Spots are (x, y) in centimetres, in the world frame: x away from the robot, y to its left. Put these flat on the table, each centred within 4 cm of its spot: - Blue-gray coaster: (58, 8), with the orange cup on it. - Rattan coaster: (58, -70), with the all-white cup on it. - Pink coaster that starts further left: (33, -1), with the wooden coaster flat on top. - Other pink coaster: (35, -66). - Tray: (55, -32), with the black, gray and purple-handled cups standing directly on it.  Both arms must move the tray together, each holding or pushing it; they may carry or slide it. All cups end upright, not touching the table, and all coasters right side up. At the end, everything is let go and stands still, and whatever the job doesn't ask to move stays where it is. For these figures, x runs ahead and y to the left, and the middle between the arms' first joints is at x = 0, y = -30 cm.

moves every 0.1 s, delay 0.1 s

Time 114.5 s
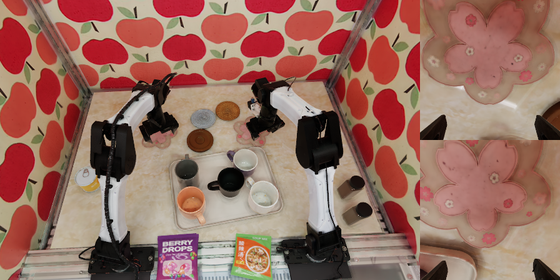C557 R548715392501600502591498541083 L450714392501600501588498547087

R497501493496498501500 L499503494495499500500
R496499494496498501500 L499502494496499501500
R497499494496498501500 L499502494496499501500
R497499494497498501500 L498503494496499501500
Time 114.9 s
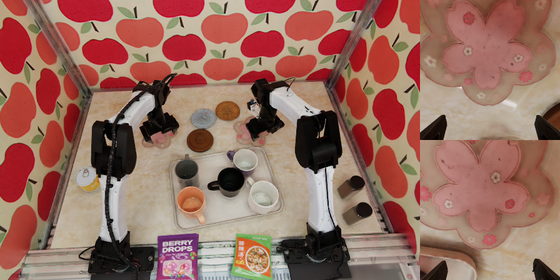C557 R548715392501600501591499541083 L450714392502600500588498547087

R497499495497498500500 L498503494496499501500
R497499495497498500500 L498503494496499501500
R497499495497498500500 L498503494496499501500
R497499495497498500500 L498503494496499501500
R497499495497498500500 L498502494496499501500
R498499495497498500500 L499502496497499501500
R499500496497499501500 L499500498
R500502497
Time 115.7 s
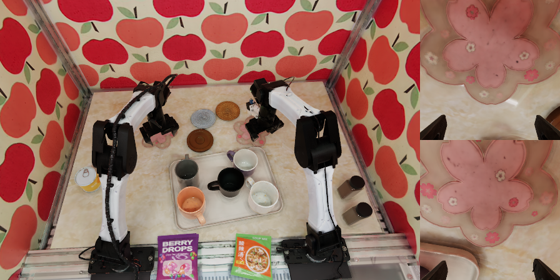C557 R547714391501600500591499542083 L450715390501600498588500548087

R500502498
hold
hold
hold
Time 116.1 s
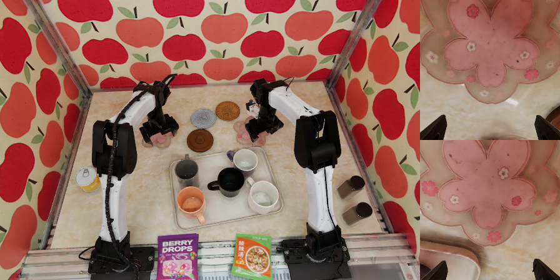C557 R547715390501600499590500543083 L450715390501600497588500548087

hold
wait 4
R500506502 L500507501
R499513504 L500513502
R499518506 L500520503
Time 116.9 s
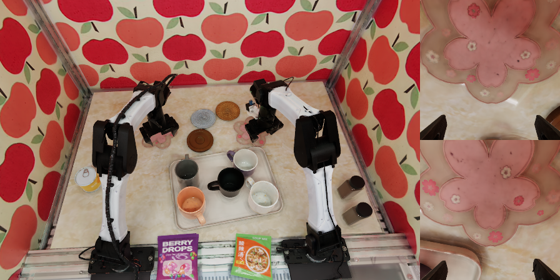C557 R547716390501600497590501543083 L450715391501600497588501548087

R498520508 L499524503
R498514507 L499520500
R498513505 L499518499
R499512504 L499516499
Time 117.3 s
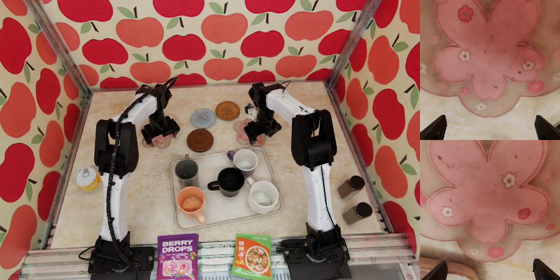C557 R547721392501600497590501543083 L450720391501600497588501548087

R500512502 L499514499
R501514499 L498514499
R501515498 L498514498
R501515498 L498515498
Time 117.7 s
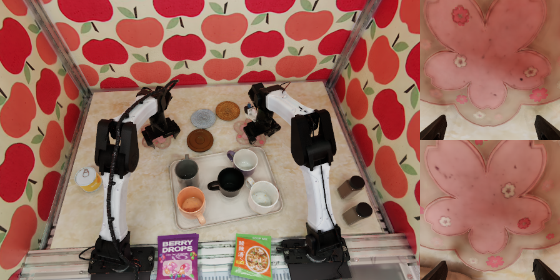C557 R546723392500600498590500543083 L450723392501600498588500548087

R501513499 L498513498
R500510499 L498511498
R500508498 L498509497
R501504498 L498506496
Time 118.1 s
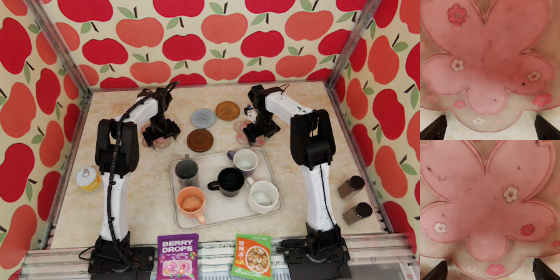C557 R546724392500600498590500543083 L450724392501600498588500548087

R501502498 L498504496
R501502498 L498504496
R500502498 L498504497
R501502498 L498504497
R501502498 L498504497
R501502498 L498504498
R500502498 L498504498
R501502498 L498504497
R501502498 L498504497
R501502498 L498504498
R501502498 L498504498
R501502498 L498504497
R501502498 L498504498
R500501499 L498504497
L498504498
R500501498 L498504497
L498504498
L498504498
L498504498
L498504498
L498504498
R501501498 L498504498
R501501498 L498504497
R501501498 L498504497
R500501498500501499495 L498504496498500500495
R500501498500501499495 L498504496498500501495
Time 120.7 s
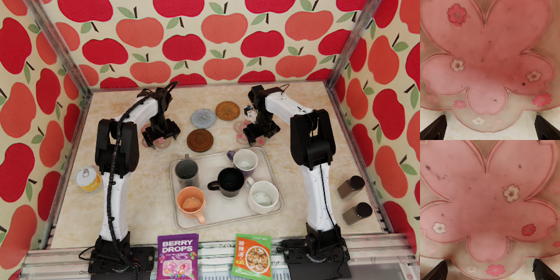C557 R547724392501600498590500543082 L450724392502600498588500548085

R500501498500501500492 L497503496499500501492
R501501498500501500492 L498503497499500501492
R501501498500501500492 L498504497499500501492
R501501498500501500492 L498503496499500501492
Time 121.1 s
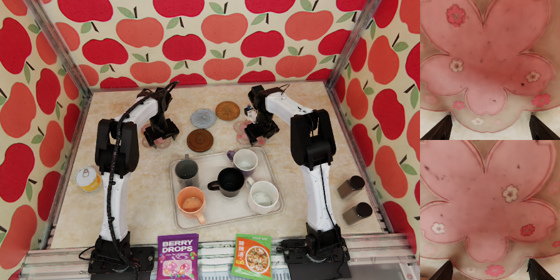C557 R547724392501600499590500543071 L450724392502600498588500548074

R501501498500501500492 L498503497499500501492
R501501498499501500492 L498503496498500501492
R500501498499501500492 L498503496498500501492
R500500498499501500495 L498503497499500501492
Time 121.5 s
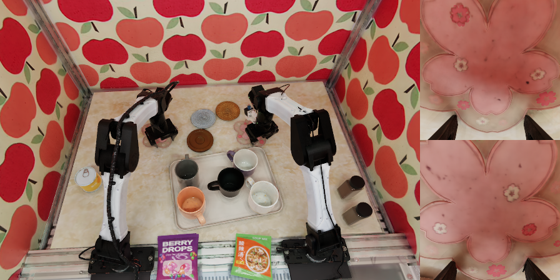C557 R547724392500600499590500543066 L450724392501600498588500548065

R500501498499501500495 L498503497499500501495
R500500499499501500506 L498503497499500501495
R500501498 L498504496498500501506
L498503496
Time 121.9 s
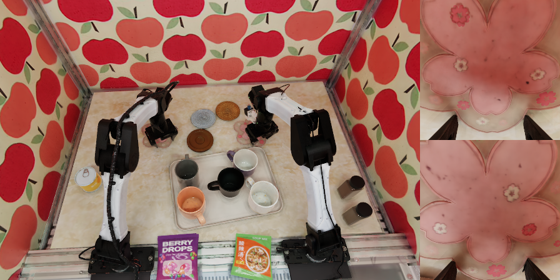C557 R547724392500600499590500543066 L450724392501600498588500548065

R499483503502501500500 L500485502501500500500
R499465507504501501500 L502466508504500499500
R508458499504503501500 L497458499504502499500
R517452492505504501500 L493453491504504499500
R528459481504507501500 L486460476503506500500
R536467475503508500500 L482465468503508500500
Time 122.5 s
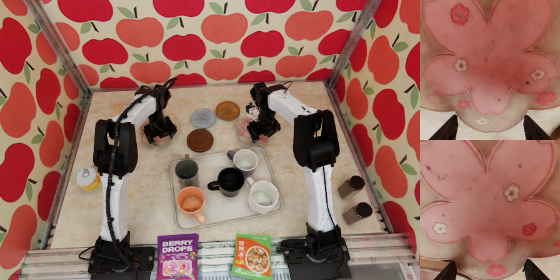C557 R550717390500600499591500541066 L449718389501600497588500547065

R537477475502509500500 L481472467504510500500
R535484477503509500500 L481478472505511499500
R533487480505509500500 L481482474506512499500
R533487481506509500500 L481484475507513499500
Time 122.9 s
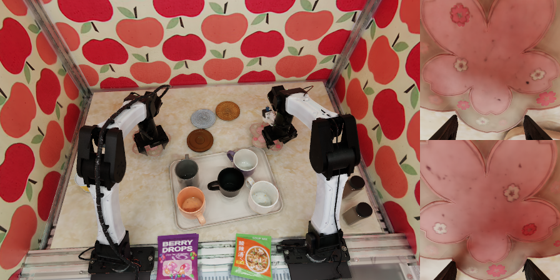C557 R563715378501600495595501531066 L442715374501600493591502541065

R534486483507509500500 L482485475507513499500
R535487484507509500500 L482486476508514499500
R535488483506509500500 L482487477508514499500
R534491483506508500500 L482491476507514500500
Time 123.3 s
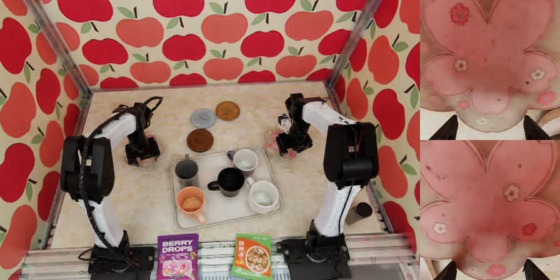C557 R574715370500600495598501520066 L436715362501600493595501532065

R533494482505507500500 L482494477507513500500
R531496482505506499500 L483496478506512500500
R521494491505503499500 L489494489506510500500
R517498496506502499500 L492497496507509500500
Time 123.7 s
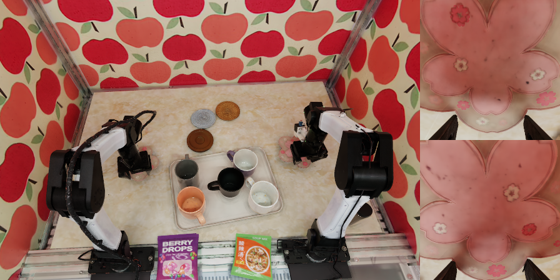C557 R585717361500600494599501512066 L430717350500600491597502524065

R514501499506502499500 L495501499507508499500
R515503497505502499500 L494503497506507499500
R514501498505502499500 L495501500506506499500
R509500504505501499500 L498499506507505499500
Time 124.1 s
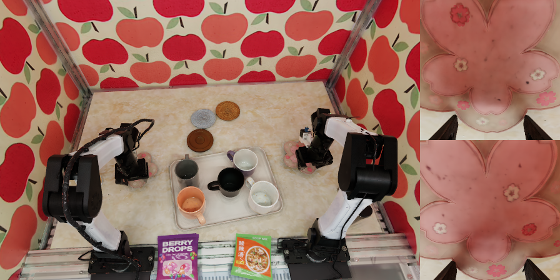C557 R588721358499600494600501509066 L429722347500600491598501519065

R505499506505501499500 L500498509507504500500
R503499508505500499500 L500499509506503500500
R503500506504500499500 L501499508505503500500
R503502505504501499500 L501499507505503500500
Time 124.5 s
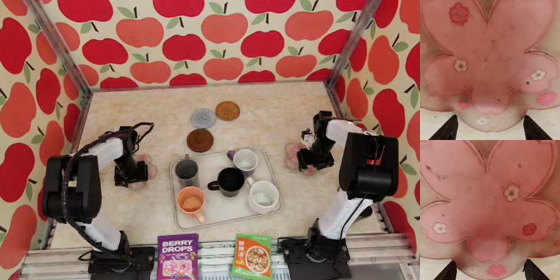C557 R589722358499600495600501509066 L428723347500600492598501518065

R503503505503501499500 L501500507504503500500
R502504505503501499500 L501500507504503500500
R503502506 L501499507504503500500
R502501504 L501498507504503500500
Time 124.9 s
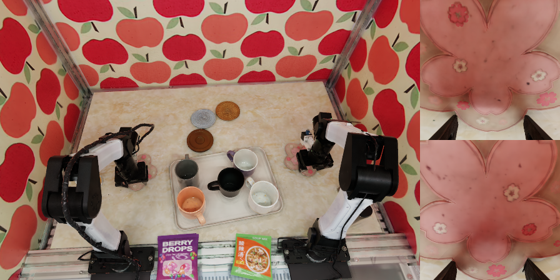C557 R589724359500600497600501509066 L428724347500600493598501518065

R502500504 L501498507503502499500
R502500503 L501498507503502499500
R502499503 L501498507503502500500
R502499503 L501498507503502499500
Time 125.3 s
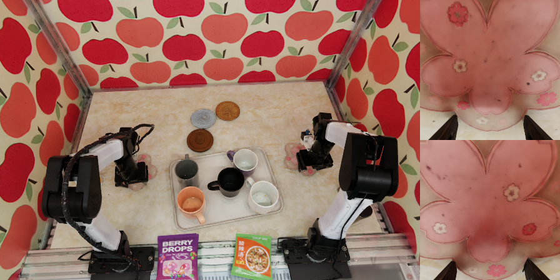C557 R589724359500600498600500509066 L428724347500600493598501517065

R502499502 L501498507503502499500
R502499502 L501498507503502499500
R502499502 L501498507503502500500
R502499502 L501498507503502500500
R502499502 L501498507503502500500
R502499502 L501498506503502500500
R502499502 L501498506503502500500
R502499502 L501498506503502500500
R502499502 L501498506503502500500
R501499502 L501498506503502500500
R501499502 L501498506503501500500
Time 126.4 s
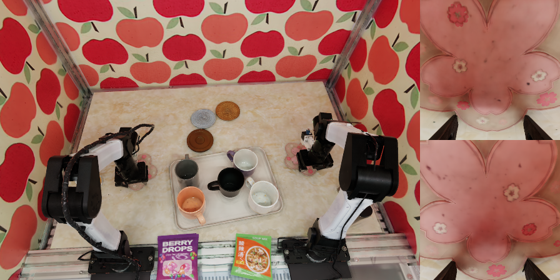C557 R589724359500600498600500509066 L428724347500600494599501516065

R501499502 L501498506503501500500
R501499502 L501498506503501500500
R501499502 L501498506503501500500
R501499502 L501498506503501500500
R501499502 L501498506
R501499502 L501498506
R500499502 L501498505
R500499502 L501498505
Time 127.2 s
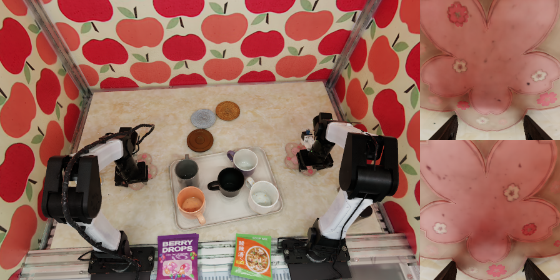C557 R589724359500600498600500509066 L428724347500600494599501515065

R500499502 L500498504
R500499502 L500498504
R500499502500500500526 L500498504502500500528
R500499501500500500526 L500498504502500500528
R500500500500499500516 L500498502501500500517
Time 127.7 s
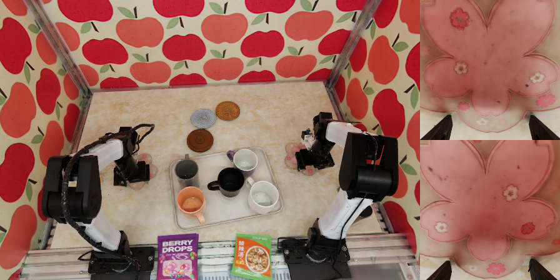C557 R589724360500600499600500509091 L428724349500600496599500516092

L500498499
R499501498 L500498499
R499500498 L500498498
R500488501501500500500 L500482502501500500500
R500476503 L500467505503500500500
R493465509503499500500 L505454515505505498500
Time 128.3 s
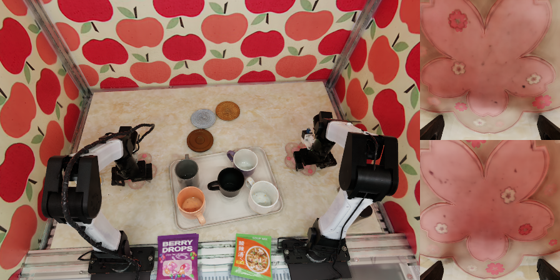C557 R590722361500600499600500509091 L428722350500600498599500516092

R486459513504498501500 L510447521506510497500
R476464517506497502500 L514460521505514496500
R468471520507496503500 L517475516503517495500
R466479520507496504500 L517486512501518495500
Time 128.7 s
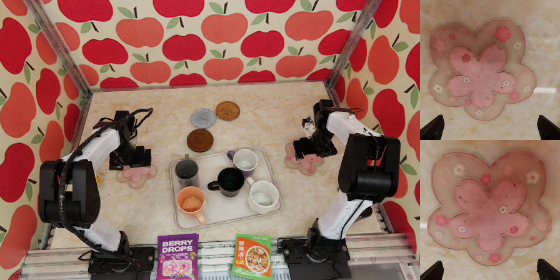C557 R586713369500600506599499511091 L430709360501600509600498505092

R465483522509496505500 L517491513501519495500
R466485527511496506500 L518494517502519495500
R466488528511495506500 L518495517503519494500
R465489533513495506500 L519495519504519494500
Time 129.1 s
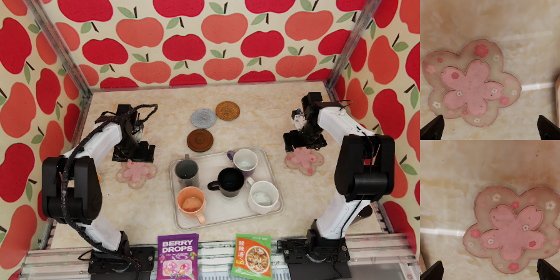C557 R576709375496599514599501515091 L434708365506599510599495488092

R463491536514494506500 L519495520505520493500
R464494536514494506500 L519494520505520493500
R463495537515494506500 L521494520506520493500
R463494539516494507500 L522494519506520493500
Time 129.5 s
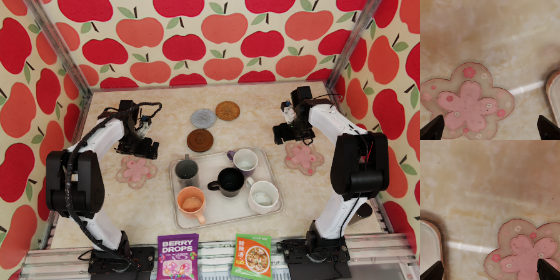C557 R566707385491596525598503521091 L437708371512598514595493471092

R464492539517493507500 L522495518506520493500
R463491541518493507500 L523495518506520493500
R462490542519492507500 L524494518506520493500
R463489540518493507500 L524494516506520493500
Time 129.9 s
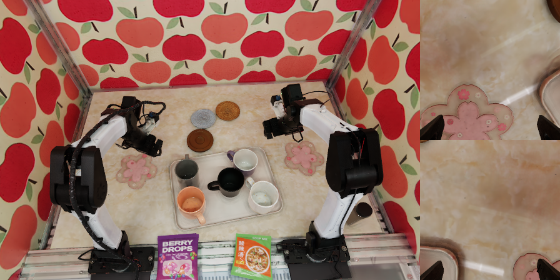C557 R557707394485591538596505527091 L442708376518597517588492454092

R462488541518492507500 L525494515506520493500
R461487541519492507500 L526494514506521492500
R462487539519492507500 L525494514506519493500
R460487539519492507500 L527494513506520492500
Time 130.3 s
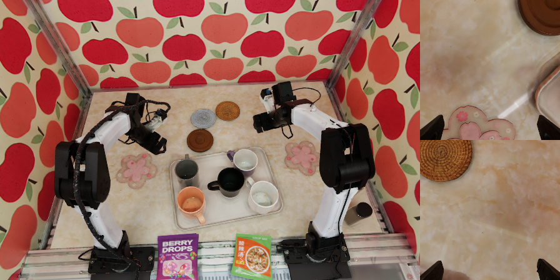C557 R548706404478585549594505534091 L447708381525595518578492438092

R460486541519492507500 L528494513506520492500
R461485540519492507500 L527494512506520492500
R460485540519492507500 L529495511506520492500
R459485540519492507500 L530494510506521492500
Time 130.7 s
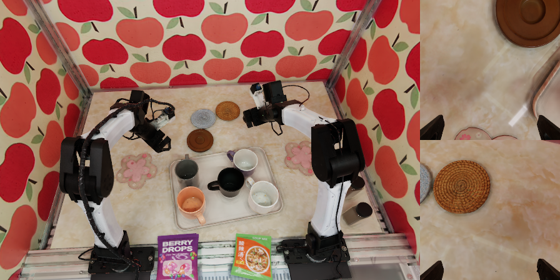C557 R538706414471576558591504540091 L453708384531593519566493425092

R460485538518492506500 L530494509505520492500
R460488537517492506500 L531496509505520492500
R459491537516492506500 L531499508505521492500
R462493533515493505500 L529500506504519493500
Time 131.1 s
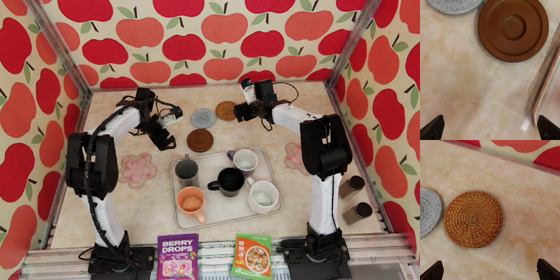C557 R528706424465568565589503546091 L460708388538591518551495414092

R464497530513493505500 L531504506504519493500
R467498526511493504500 L531505506504519493500
R470498526511494504500 L530506507503518493500
R474496519509495503500 L524503505502514493500
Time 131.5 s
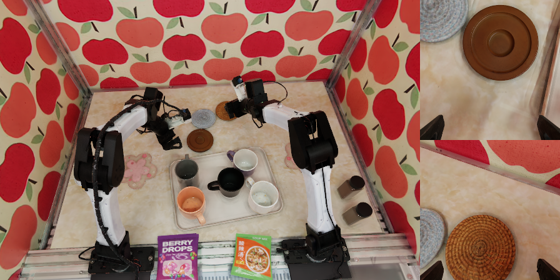C557 R520710433460562568587502549091 L467712390543589513534498406092

R479498513508495502500 L519504503502511494500
R482498510507496502500 L515505500501508494500
R484499509506496502500 L515506500500507494500
R485500508506496502500 L514508499499506495500
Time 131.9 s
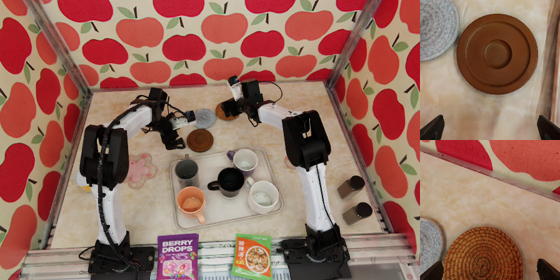C557 R518711435459560569587502550091 L469714391545588513528500404092

R485500507505496501500 L513508498499506495500
R485499506505496501500 L513507497499505495500
R485498507505496501500 L512507497499505495500
R485498506505496501500 L512508496498505495500
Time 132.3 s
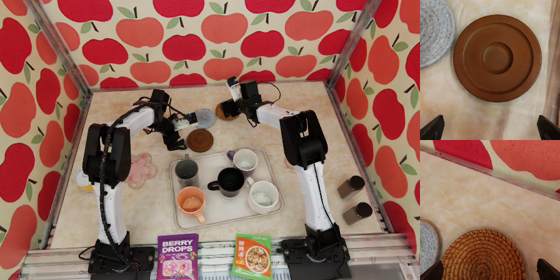C557 R517714436459560569587502550091 L471716392546588513525502403092

R486497505505496501500 L510508495497504496500
R487496503505496501500 L509506493496503496500
R488494503505496501500 L508503494497503496500
R488493503505496501500 L508501494497503496500
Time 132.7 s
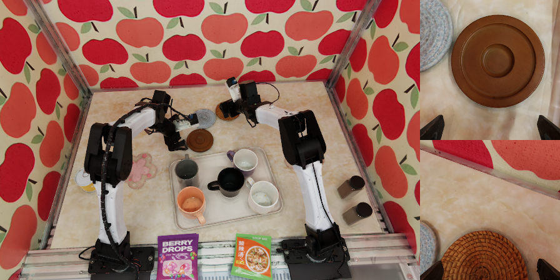C557 R517715437459560569587502550091 L472718393546588513524502403092

R488493502505496501500 L508501494497503496500
R488494502505496501500 L507501494496502496500
R488494502505496501500 L507502493496502496500
R488494502505496501500 L507502493496502496500
R488494502505496501500 L507502493496502496500
R488494502505496501500 L508501493496502496500
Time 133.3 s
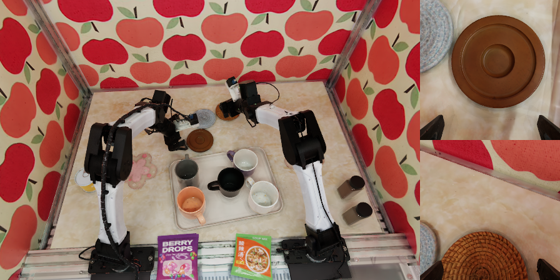C557 R516714437458559569586502551091 L472718393547588513523502403092

R489495501504497501500 L507501494496502496500
R493498501503498501500 L506502494497502496500
R497499501 L505501495497502497500
L505501495497502497500
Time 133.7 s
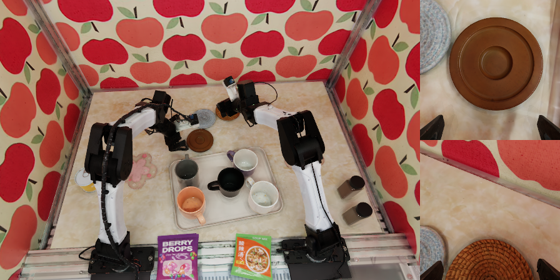C557 R513712438456556570585501553091 L472718392548587512523501403092

R501502500 L505501495497501497500
R501503500 L504501495497501498500
R501503499 L504501495497501498500
R501503499 L504501495497501498500
R501503499 L504501495497501498500
R501503499 L504501495497501498500
R501503499 L504501496497501498500
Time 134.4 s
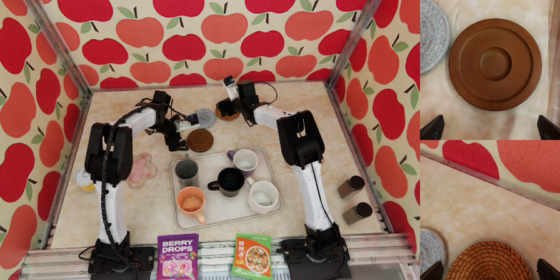C557 R513712438456556570585501553091 L473718392548587511522500403092

R501503499 L503500497
R501503499 L502499499
R501503499 L501497501
R501503499 L501496501
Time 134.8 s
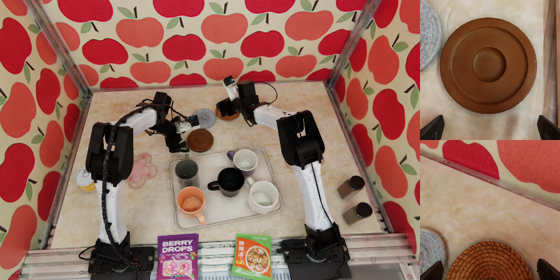C557 R513712438456556570585501553091 L473719391549587509522497402092

R501503499 L501496502
R501503499 L501496502
R501502499 L501496502
R501502499 L501496502
R495507508 L503500503
R490512517 L505503504
R484515525 L507507505
R481513526 L509508506
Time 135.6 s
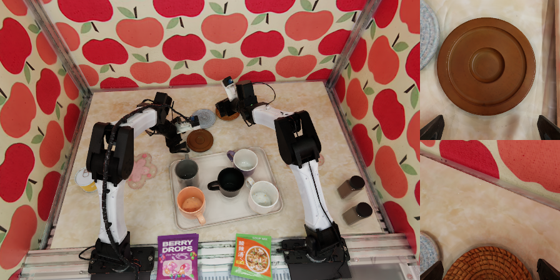C557 R511717442456555570585501553091 L474720390549587507521496402092

R486510516 L507509507
R493509507 L504509507
R499511501 L501509507
R501512502 L500512505
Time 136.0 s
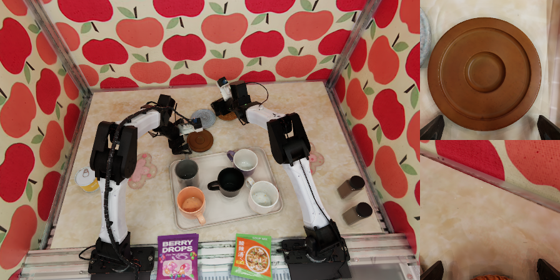C557 R507722446455556569584501554091 L476723391550586508520498402092

R501514502 L499511502
R501517502 L498511500
R501521500 L500509498
R502525499497502499500 L501507497
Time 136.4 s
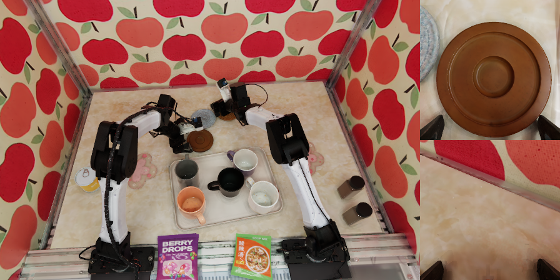C557 R506723447454553571584500554091 L477723393551586510520500402092

R503527497495502498500 L502507497
R504527495494502497500 L505506498
R504527494493502497500 L507506498
R505527493492502497500 L506506499
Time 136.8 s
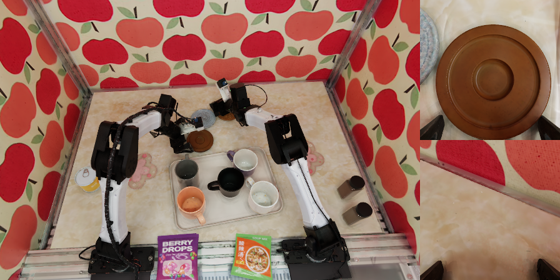C557 R506722448453550572584500555091 L478723393551585510520500402092

R505524493492502497500 L504507499
R505521493492502496500 L502507500498498501500
R505520493492502496500 L502508499498498501500
R505520493492502496500 L501508499498498501500
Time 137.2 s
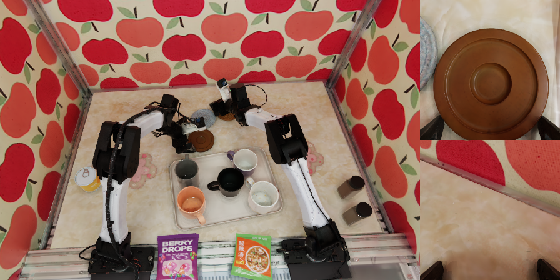C557 R506722448453550572584500555091 L479723393551585510519500402092

R505520493492502497500 L501508499498498502500
R505520493492502497500 L500508499498498502500
R505520493492502497500 L500508499498498502500
R505520493492502496500 L499508499498498502500
R505520493492502496500 L499508499498498502500
R505520493492502496500 L499508499498498502500
R505520493492502497500 L499508499498498502500
R505520493492502497500 L499508499498498502500
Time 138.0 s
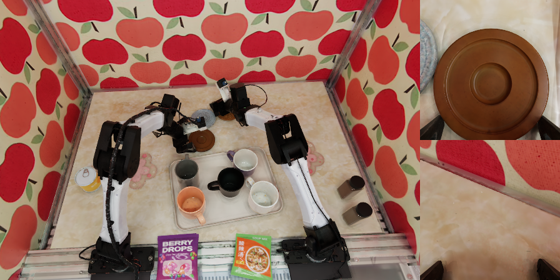C557 R506723448453551572584500555091 L480723393551585510519500402092

R505520493493502497500 L498508499498498502500
R505520493493502497500 L497508498498498502500
R505520493493502497500 L497508498498499502500
R505520493493502497500 L497508498498499502500
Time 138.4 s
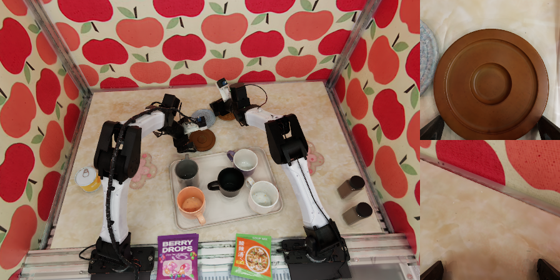C557 R506723448453551572584500555091 L480723393552585511520500402092

R505520493493502497500 L496508497498499502500
R505520493493502497500 L496508497498499502500
R505519493493502497500 L496508497498499502500
R504519493493502497500 L496508497497499502500
R504519493494501497500 L496507497498499502500
R504519493494501497500 L496507497498499502500
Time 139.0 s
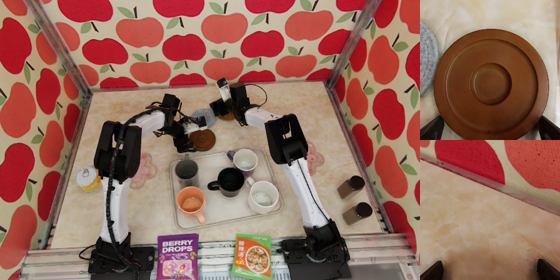C557 R506723448453551572584501554091 L481723394552585511520500402092

R504519493494501497500 L496508496497499502500
R504519493494501497500 L496508496497499502500
R504519493494501497500 L496508496497499502495
R504519493494501497500 L496508496498499502495
R504518493495501497500 L496508496498499502495
